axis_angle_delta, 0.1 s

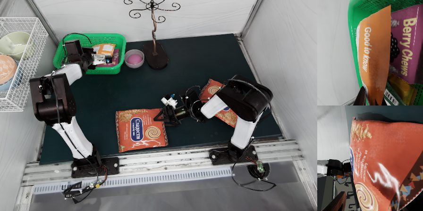R 178 12 41, -13 92 -38, 4 -37 -93, 71. L 539 319 141, 84 -12 -52, -51 11 -85, 14. Camera -158 37 830, 47 -3 -88, -8 -100 -1

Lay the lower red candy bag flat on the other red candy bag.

right position: 0.9 2.1 -0.6; rotation: -0.17 -0.05 -0.98 2.7; gripper: 4.7
left position: 0.3 -0.4 -1.5; rotation: -0.04 0.84 -0.54 2.4; gripper: 3.2
